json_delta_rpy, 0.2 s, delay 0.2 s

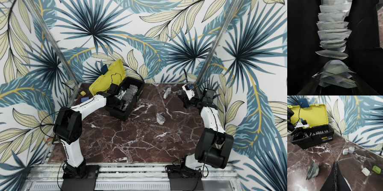R 401 -301 235, 69 62 -38, 67 -74 0, 0. L 429 105 106, 42 -20 -88, -43 -90 0, 57. Camera -118 -58 894, 62 -1 -78, -1 -100 0

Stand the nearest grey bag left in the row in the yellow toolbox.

{"left": {"position": {"x": 3.8, "y": -1.6, "z": -6.0}, "grip": 0.43}}
